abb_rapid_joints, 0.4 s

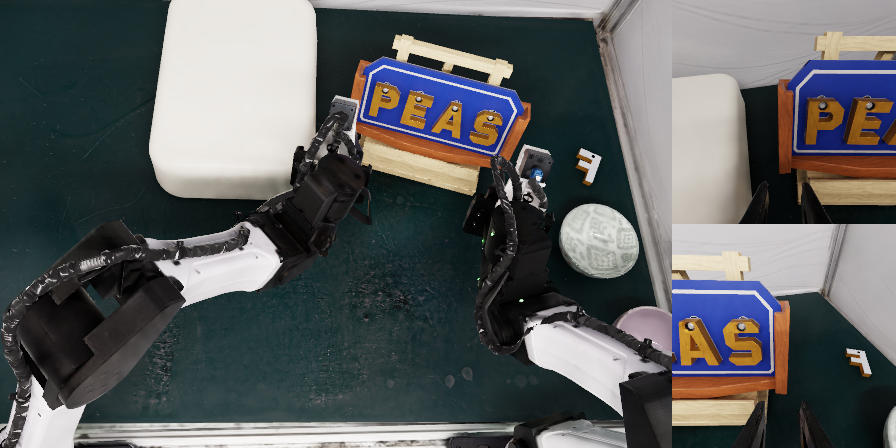R joints 15 80 20 38 29 10, 364 -297 128, 91 -28 -32, -29 -96 1, 25. L joints -50 121 71 28 -32 -12, 432 -67 128, 91 -26 -31, -28 -96 0, 25. Camera -5 5 860, 38 -7 -92, -3 -100 7
T_ROB_R: MoveAbsJ [14.5,79.8,20.2,38.1,29.4,10.4], vmax, fine, tool0;
T_ROB_R: g_MoveTo 24.6;
T_ROB_L: MoveAbsJ [-49.9,121.3,71.5,28.5,-31.7,-11.6], vmax, fine, tool0;
T_ROB_L: g_MoveTo 24.6;

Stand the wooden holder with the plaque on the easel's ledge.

Stop;
